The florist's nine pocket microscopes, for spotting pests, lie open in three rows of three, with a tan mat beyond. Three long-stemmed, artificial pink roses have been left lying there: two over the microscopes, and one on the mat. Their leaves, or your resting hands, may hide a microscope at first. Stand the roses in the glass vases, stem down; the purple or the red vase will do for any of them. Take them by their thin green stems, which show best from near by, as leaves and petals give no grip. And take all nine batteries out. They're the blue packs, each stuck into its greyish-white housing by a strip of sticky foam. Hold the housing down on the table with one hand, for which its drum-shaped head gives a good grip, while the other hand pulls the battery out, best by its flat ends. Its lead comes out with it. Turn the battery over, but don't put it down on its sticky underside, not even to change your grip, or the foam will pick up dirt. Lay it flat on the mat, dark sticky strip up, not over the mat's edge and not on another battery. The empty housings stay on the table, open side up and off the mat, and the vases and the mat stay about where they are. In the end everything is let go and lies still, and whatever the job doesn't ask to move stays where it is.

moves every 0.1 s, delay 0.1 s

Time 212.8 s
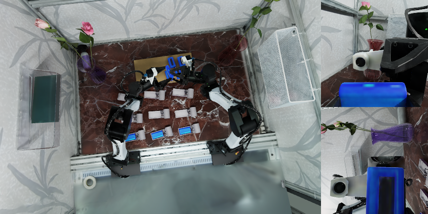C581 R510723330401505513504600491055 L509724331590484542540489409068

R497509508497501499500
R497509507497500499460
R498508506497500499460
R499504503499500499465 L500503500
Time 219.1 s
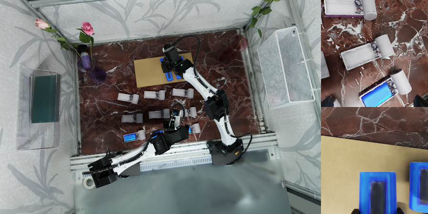C581 R504761358467586539592521532037 L525743266540578549592468477086

R493513509507496488490 L490523479488482517500
R493516509507497489490 L486523481488482517500
R491516511507497491490 L487521481489483517500
R492508507505497494490 L481516489493486515500
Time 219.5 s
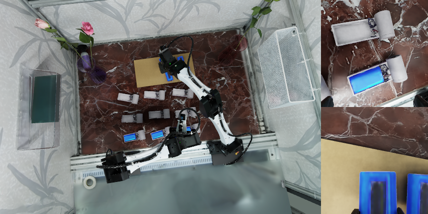C581 R504769362479587544594505535037 L532747258529587540596473490086

R492500504504497498490 L479514491494488515500
R492492503503498501490 L479513492495489514500
R491490503503498503490 L483512492495490514500
R490491503503498503490 L482513492495491513500
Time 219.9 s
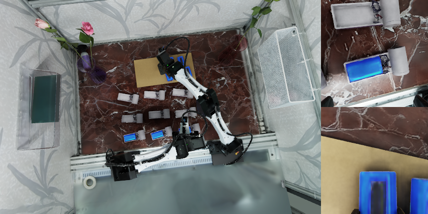C581 R504774362485588545594498535037 L534750253522591536597477499086

R489492503503497503490 L480511495496492513500
R489494502502497503490 L479510496497492513500
R489495502502497504490 L480509497498493513500
R489496502502498504490 L481509497498493513500
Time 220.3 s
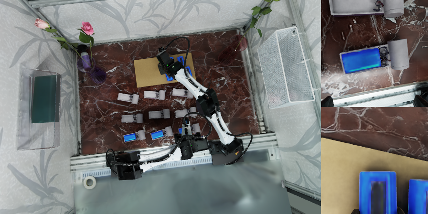C581 R504774363486588546593497535037 L536751251519593532598479504086

R489497502502498504490 L480509498498494513500
R490497501501498503490 L478508500499495512500
R490498500501498503490 L476507502500495512500
R490498499501498503490 L475506504501496511500
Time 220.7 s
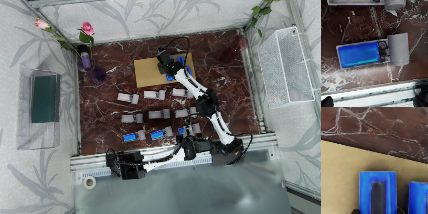C581 R504774363485587547593497535037 L538753248516594529598481507086

R490496500501497503490 L476505505501496511500
R490496500501497503490 L477505505501496511500
R490496499500497503490 L477505505502496511500
R491497499500498503490 L478505506502497510500
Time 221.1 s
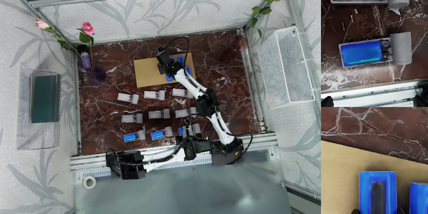C581 R504774364485587547593497536037 L537753248514595528598483508086

R493496499500498503490 L481503506502498508500
R495496500 L486502504502499506500
R496496501 L490502503501499504500
R498497501 L494501502
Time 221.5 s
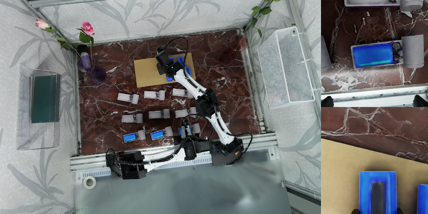C581 R502774363483587547593498537037 L533754248509595529599488509086

R499497501 L496501501
R500498501 L498501501
R501498501
R501498501
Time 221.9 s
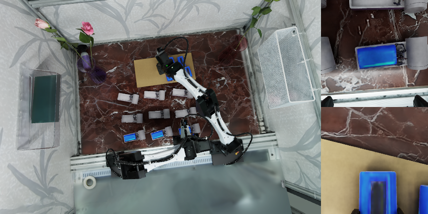C581 R501774363482587547593499538037 L532754249506595530599490510086

R501498501
R501498501
R501498501
R501498501
R501498501
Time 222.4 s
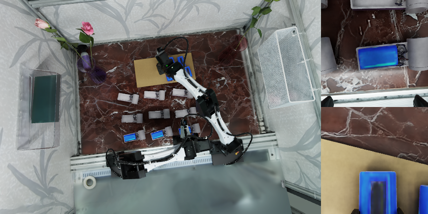C581 R501774363482587547593499538037 L532754249506595530599491510086

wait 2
R501499500500501500514 L503502500499499500500
R501499500500501500514 L504504500498499501500
R501495500500501500513 L505505500497498501500
R501492500 L506506499496498502500
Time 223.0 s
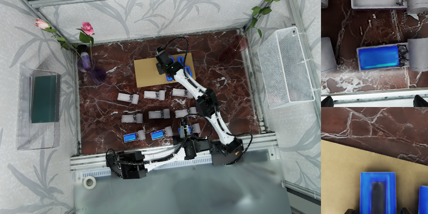C581 R501773363481586547593499538049 L531755249505595530599492511086

R502481498 L508504499495498501500
R504472495 L508503498495498501500
R510468485497496498500 L507502498495498501500
R516466476496491498500 L506502497496498501500
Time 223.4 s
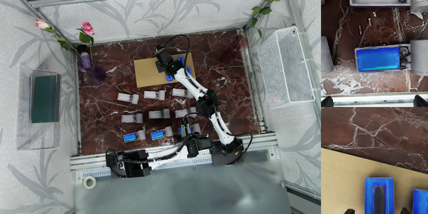C581 R500767365480585549593500538050 L533757250503596527599494513086

R520462468496486498500 L506502497496498501500
R514465475497488500500 L505501497496498501500
R514473474499487502500 L505501498496498501500
R520486468498485502500 L504502498496498501500
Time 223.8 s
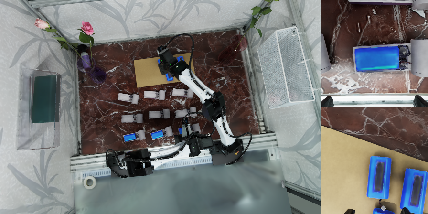C581 R503757357476586545588500548050 L534758249501597525599495515086

R527497458496483500500 L504502498496498501500
R517492472499487502500 L504501497497499501500
R513488475501486505508 L505501497497499501500
R514490471501485506507 L505501497496499501500
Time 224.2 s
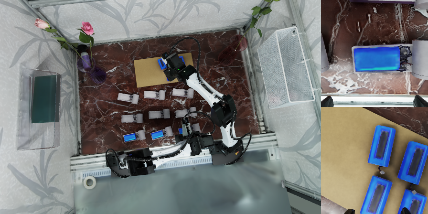C581 R511757347471588538581501559051 L534759250500597523599496516086

R521496460499483505500 L505502497496499501500
R516494470500486505500 L504502497496499501500
R515493471501486506500 L504502498496499501500
R515494468501484507500 L504502498496498501500
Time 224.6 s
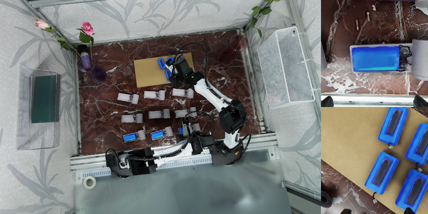C581 R517756337464587533572504569057 L535760249499598522598497517086

R521498458499483506500 L505502498496498501500
R516497467499486506500 L504502497496499501500
R515496467500485507507 L504502497496499502500
R516498464500484508507 L504502497496499502500
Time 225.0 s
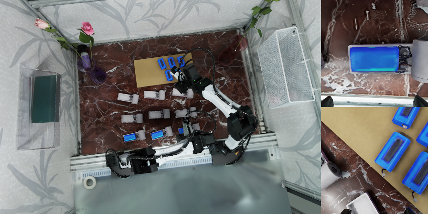C581 R523756328456585528563507578058 L535761250498598520598498519086

R521501455499483507500 L505502498496498502500
R515499464499486506500 L503502497497498501500
R514497464500485507500 L502501497497499501500
R516499461500484508500 L501500497
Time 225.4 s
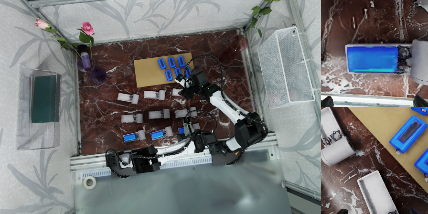C581 R528755318449583523552509585063 L536762250497598518598500520086

R523503452498483509500 L501500497
R516501461498486507500 L501500497
R514500461499485508507 L501500497
R515501457499484509507 L501500498
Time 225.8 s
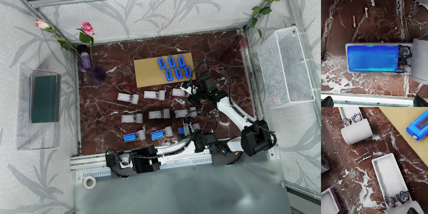C581 R534755309442579517541510591065 L536762249497598517598500520086

R522504448498483509500
R517503457497486508500
R516503456497485509500
R517504452497484509500
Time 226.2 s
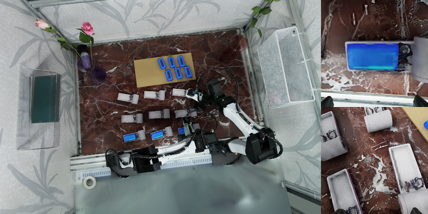C581 R540755300435575512529509595070 L536762249496599516598501520086

R523506443496483510500
R516504451496486508500
R515503450496485509507
R516504447496485510507
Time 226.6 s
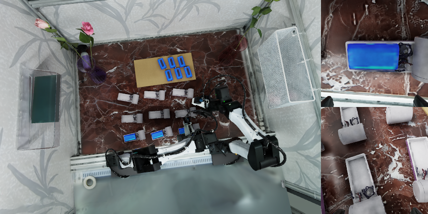C581 R546755291429571507517507598071 L536762249496599516598501520086

R521506440496484511500
R514504448495487510500
R509507449496485511500
R506509451496485513500
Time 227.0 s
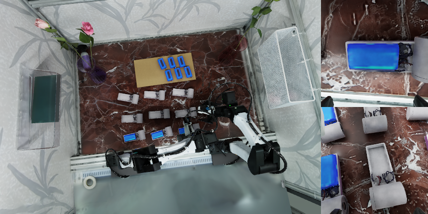C581 R553757282425566501505504600076 L536762249496599516598501520086

R507511450496486513500
R504508456494488512500
R500507461495489511500
R498506465495491511500
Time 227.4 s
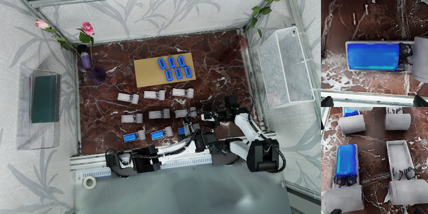C581 R556760274421561494492500600076 L536762249496599516598501520086

R498507466494493510500
R498505469493494510500
R497503472493495509500
R497502472492496509500
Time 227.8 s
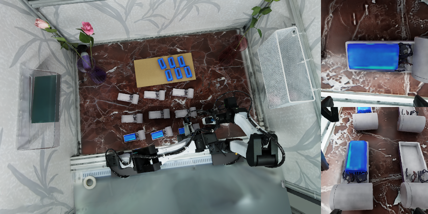C581 R556763270419558489484496599076 L536762249496599516598501520086

R497502472492497509500
R497502472492497509500
R497500475491499508500
R496497478492500507500
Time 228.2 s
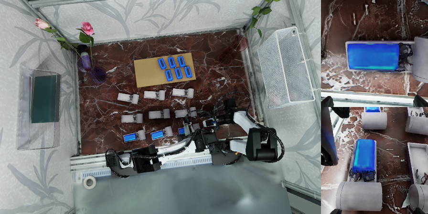C581 R556766267418555486479494598076 L536762249496599516598501520086

R496495481491501506500
R496495481491501505500
R497495482490502505500
R497495482490502505500
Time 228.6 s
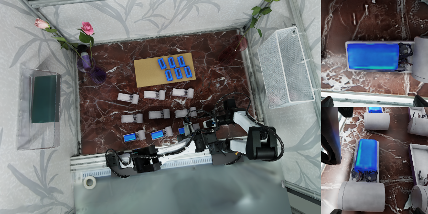C581 R556766267417554485478492597076 L536762249496599516598501520086

R497495484491501504500
R498495488492501503500
R499497492494501501500
R500499495496500500500
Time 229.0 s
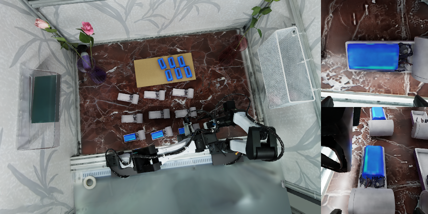C581 R555765264415550484479497598076 L536762249496599516598501520086

R500500497
hold
hold
hold
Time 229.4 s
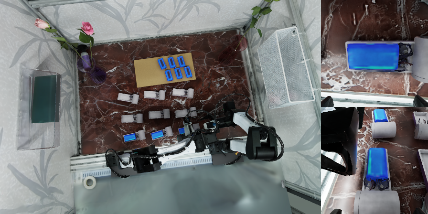C581 R555765262415549482479500598076 L536762249496599516598501520086

hold
R498505500501501500500 L498505510
R496508500 L495510519
R495510500 L494513522500502500500
R493510502 L492517518500503501500
R493510504503502500500 L492519510500505502500
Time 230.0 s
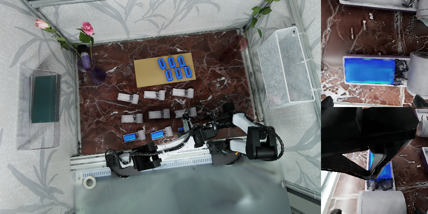C581 R555766261415549482480502598076 L536763255498599517597498523086

R493510504503502500500 L493518506499505503500
R493508506503502501500 L494517503499504502500
R494506507504502501500 L495516502500503502500
R494505507504501501500 L495515499500503502500
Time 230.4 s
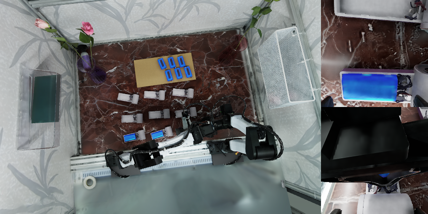C581 R553769260415550482481503598076 L536767258498599517598499521086

R495505506503501501500 L495515498499503502500
R495505506503500501500 L495515497499503502500
R495505505503500501500 L494515497499503503500
R495503504503500501500 L494512497499503503500
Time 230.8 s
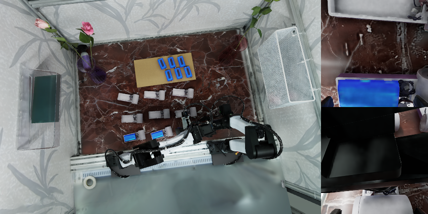C581 R552771260415550483482503598076 L536770258498599517598498521086

R496501505503500501500 L494509497499502502500
R497500505503501501500 L493507497499502502500
R498500505504500501500 L493506497499502502500
R498500504504500501500 L493505497499502502500
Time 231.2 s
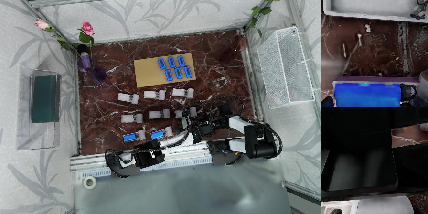C581 R552772260415550483482503598076 L536771258498599517598499521086

R498499504504500502500 L493505497499502502500
R498499504503500501500 L494503498
R499499503 L495503497
R499499502 L494502497
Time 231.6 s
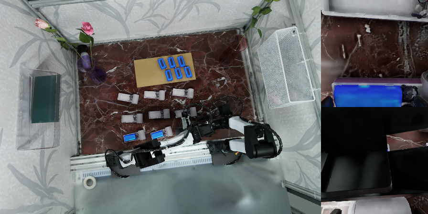C581 R551772261415550484483501598076 L536772258498599517598498520086

L494502497
L494502497
L494502497
L494502497
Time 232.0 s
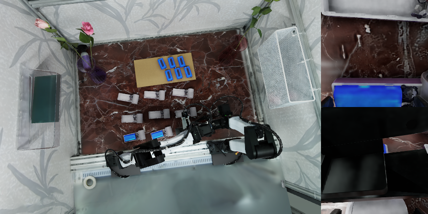C581 R551771262415550485483500598076 L536772258498599517598498519086

L494502497
L494496497
L494489497
L494490497
L494490497
L494490497
L494490497
L494493497
L495497498
L498499499
L499501499
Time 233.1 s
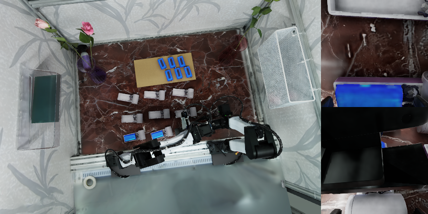C581 R551771262415550485483500598076 L534772258496599516598500519086

L499504499
L499504499
L499504499
L499504499
L499504499
L499503499
L499503499
L499503499
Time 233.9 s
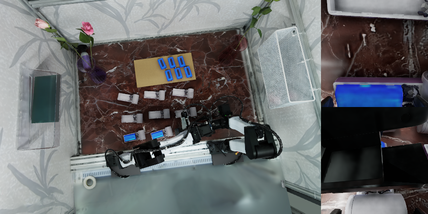C581 R551771262415550485483500598076 L534772258497599516598500519086

L499503499
L499496499
L499490499
L499490499
L499490499
L497490499
L495490498
L496494499
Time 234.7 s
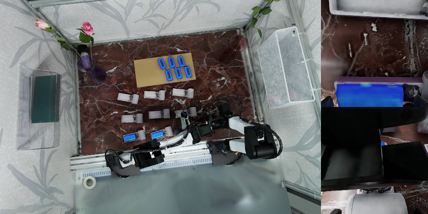C581 R551771261415550485483500598076 L534771257496599516598501519086

L499498499
L502500500
L503502501
L503504501
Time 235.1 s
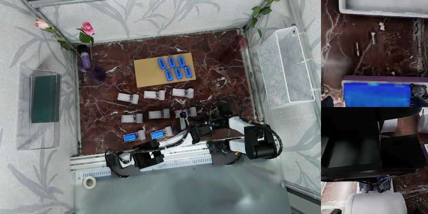C581 R551771261415550485483500598076 L532771257495599515598502519086

L503504501
L503504501
L503504501
L503504501
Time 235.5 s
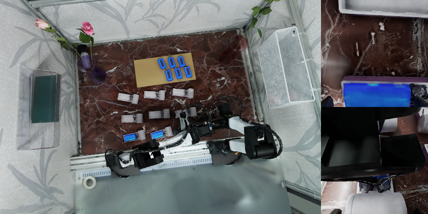C581 R551771261415550485483500598076 L532771257495599516598502519086

L503504501
L503504501
L503504501
L503504501
R500500500500500500460 L503504501501500499469
R500500500500500500460 L503503501501500499469
